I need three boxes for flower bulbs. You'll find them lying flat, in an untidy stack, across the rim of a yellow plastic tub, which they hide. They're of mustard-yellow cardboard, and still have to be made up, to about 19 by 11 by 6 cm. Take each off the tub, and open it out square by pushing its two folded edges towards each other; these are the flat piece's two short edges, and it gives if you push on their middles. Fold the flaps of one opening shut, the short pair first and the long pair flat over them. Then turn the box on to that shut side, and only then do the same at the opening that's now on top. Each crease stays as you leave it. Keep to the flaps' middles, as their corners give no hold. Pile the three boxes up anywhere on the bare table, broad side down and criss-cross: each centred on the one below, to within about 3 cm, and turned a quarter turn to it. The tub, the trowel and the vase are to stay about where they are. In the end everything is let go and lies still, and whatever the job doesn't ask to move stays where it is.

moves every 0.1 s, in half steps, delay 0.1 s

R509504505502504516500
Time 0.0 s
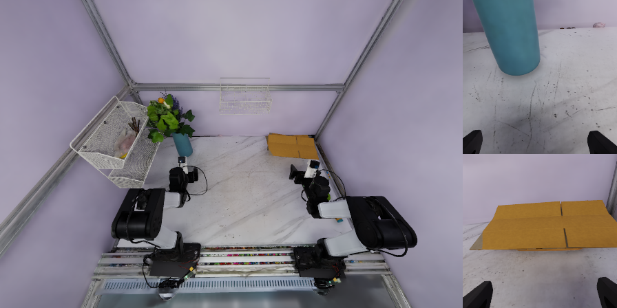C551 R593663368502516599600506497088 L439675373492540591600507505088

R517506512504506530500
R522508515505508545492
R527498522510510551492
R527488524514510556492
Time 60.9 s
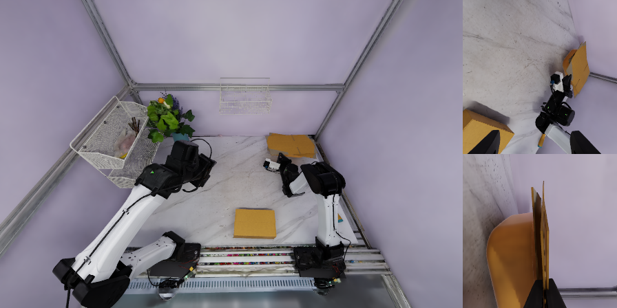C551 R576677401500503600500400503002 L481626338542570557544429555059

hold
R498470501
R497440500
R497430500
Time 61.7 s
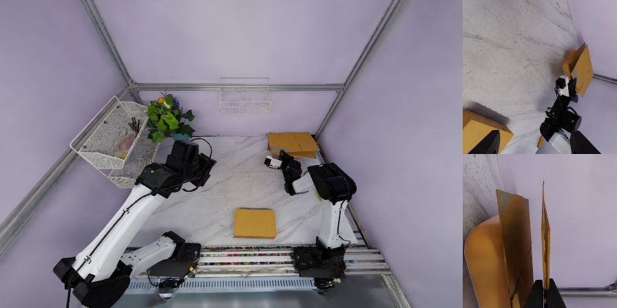C551 R575669398499505600501400505002 L482625339542570558543429555059

R452442446503486523499 L511496501500494500505
R455440444501486527499 L514496502500494500505
R451436432499482531499 L515494503500494500500
R459442448501486527499 L511496504
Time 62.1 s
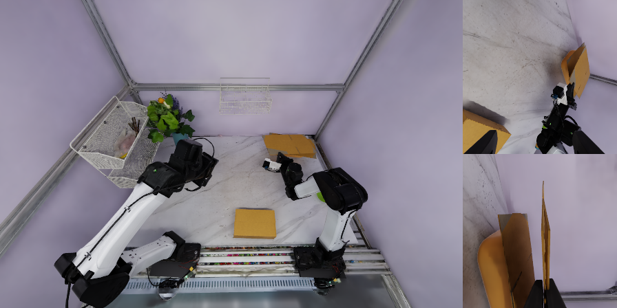C551 R569663389492507599509401508002 L484624339541570558543429556063

R459440448501484527499 L510496503502494499500
R456448445497484528499 L511496501502494499500
R449444433494480531499 L517494502502494499500
R458448447497484528499 L514494504
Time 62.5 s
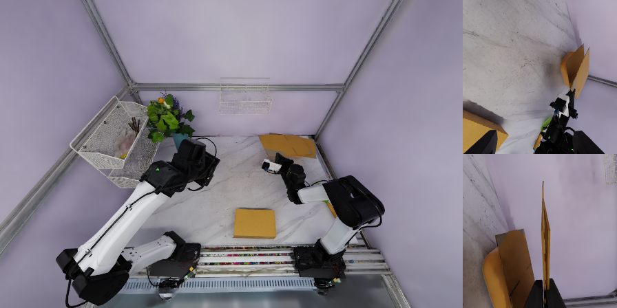C551 R561654380482506598521403510002 L486624339540570559542429557063

R459450448494482531499 L515492506502494499505
R458458447489482532499 L515490506502494499505
R454458442487480531499 L517490505503494498500
R448444442486476537499 L519490505502492499500
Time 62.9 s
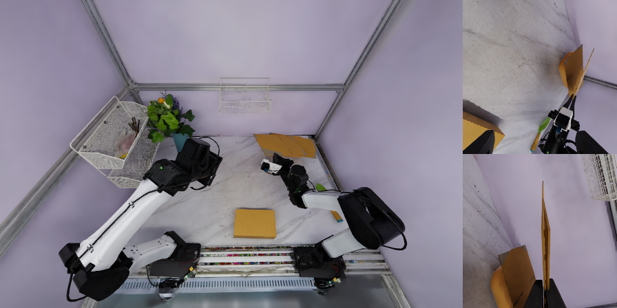C551 R554646373473505596532406514002 L488623340539570560540429557068

R449444443483472539499 L519492505502492499500
R462462456482478532499 L517492505502492499500
R458456457482476535499 L514494504502492499505
R449446456482474538499 L517492505502492499505
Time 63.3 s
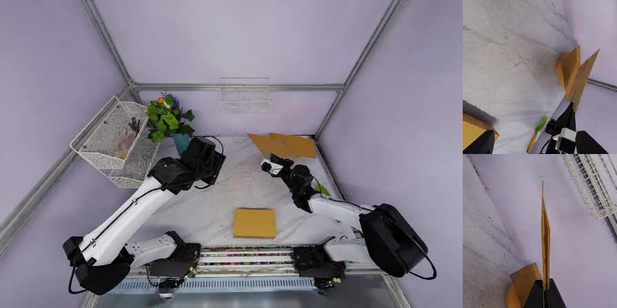C551 R549640367463507593542413524002 L490622340538570560539429558069

R456446461488478533499 L517492505502494499500
R455436459486476537499 L517494505502492499500
R455440459483474539499 L518494503502492499500
R456448461475468543499 L524490504502490499505
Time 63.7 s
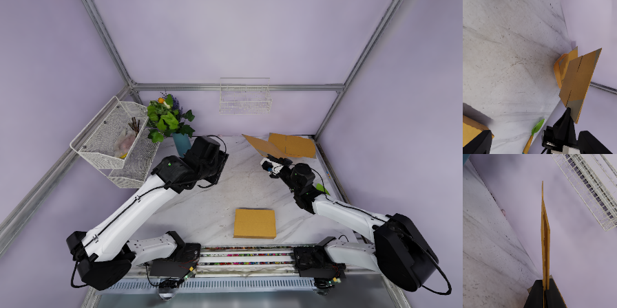C551 R542635362451510587552423538002 L493621341537570562537428559072

R460452466474466544499 L525490506502490499505
R465462469471464544499 L522492505502490499505
R468464469468464543499 L519494505500490500500
R472464471468466543499 L518492503500490500500
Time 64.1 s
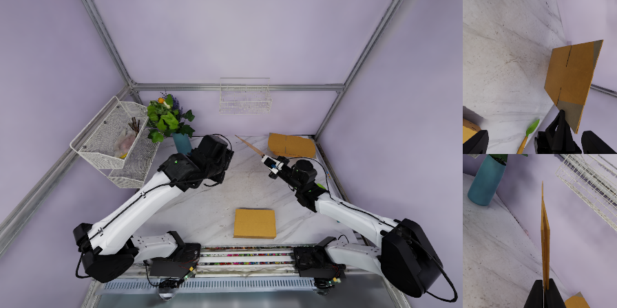C551 R537632359438511577556438554002 L497619341536569563535427559079

R469462471469464545499 L521492504500488500500
R472472474467464542499 L520496502501488502505
R474484477464464539499 L518498501500490503505
R479488481466466535499 L514498502500490503500
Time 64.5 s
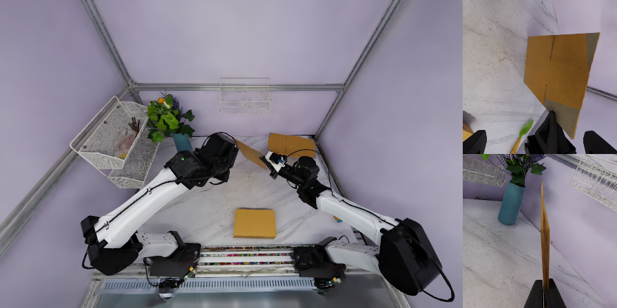C551 R534631356425511565556460572002 L501617342534568565532426560082

R482486481469468532499 L512498503500490503500
R486482483477472529499 L511500501500492503500
R486480483480474526499 L512502498500492503500
R488480484480474526499 L512502498498492501500
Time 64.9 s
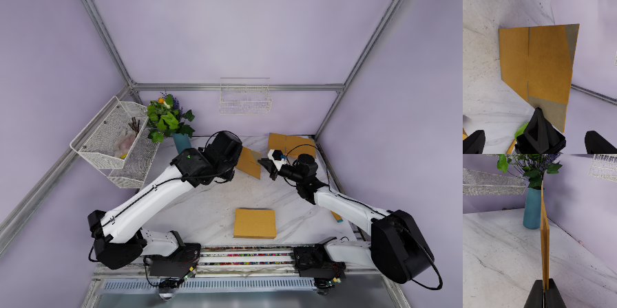C551 R532635355415512551549483586002 L504615343532567567529426561084

R489480486482476525499 L512502498498492501500
R491476489488482520499 L507502499500494503500
R493472488496486514499 L502506499498496504500
R493472488500490510499 L499508496
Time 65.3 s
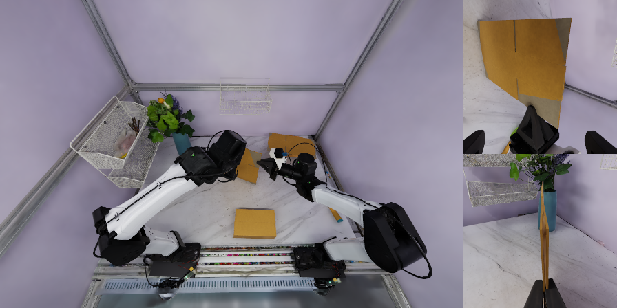C551 R531635354411510544543495590002 L506614344531567567527426561084

R497472493503494507499 L499508496
R498474497504498505499 L499508496
R499476498504498505499 L499508496
R500478500 L500506497
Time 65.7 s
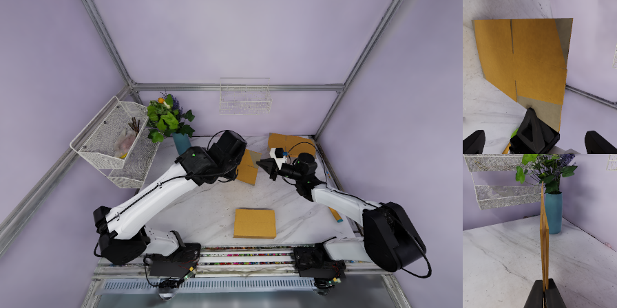C551 R530634354409508541541496591002 L506615343530568567527426562084

R502484499 L499504498
R502490499
R502494499
R503494500
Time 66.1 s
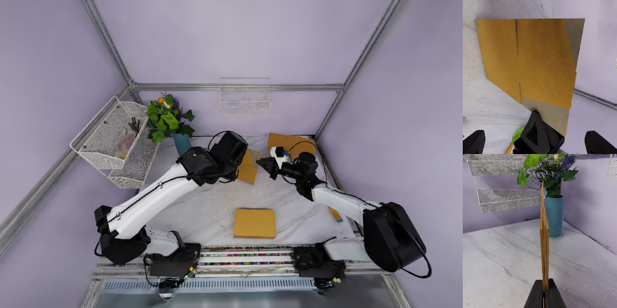C551 R530633353409507540540496592002 L506615343529568567528427562084

R503496500
R502496499
R502496499
R500496497
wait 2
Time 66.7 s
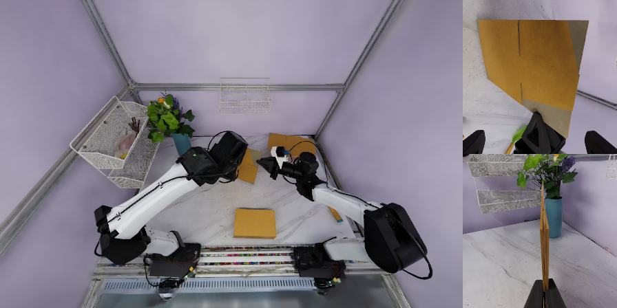C551 R530632353409506541540496591002 L506615343529568567528427562084

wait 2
R500504500
hold
R501508502 L513506526493500503500
R501510502 L524512552485500507500
R501514502 L536518574478502510500
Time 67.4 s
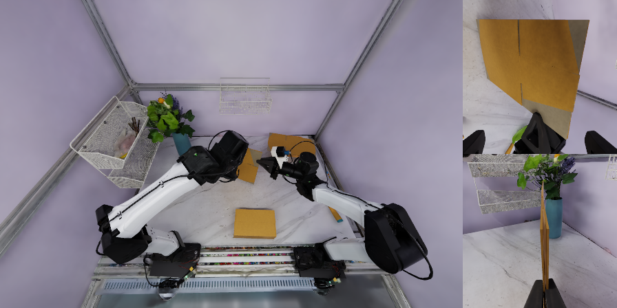C551 R530632353409506541540496591002 L507615345529569567528428563084

R501514502 L522522554479502509500
R503520500499498498499 L516538539473506511500
R504528502 L513548533467506513500
R504530502 L512544534469506512500
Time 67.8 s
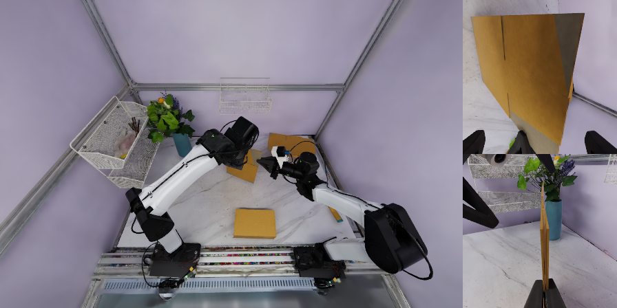C551 R530631353409505541540494591002 L512618356525576560530435570084

R503536500 L507572522463506517500
R503542500495496497499 L500592503457506519500
R503542500495496497499 L493576495461506516500
R501544502496496495499 L487578480460504517500
